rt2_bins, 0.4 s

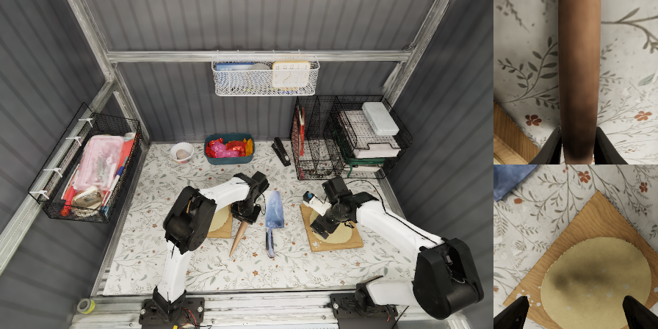R 262 -220 79, 26 9 -96, 70 -70 13, 88. L 302 65 16, -2 2 -100, -42 -91 -1, 27. Camera -117 65 882, 63 -1 -77, -2 -100 -1

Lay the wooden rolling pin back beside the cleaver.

0 128 128 128 128 128 128 0 129 127 139 127 128 129 201
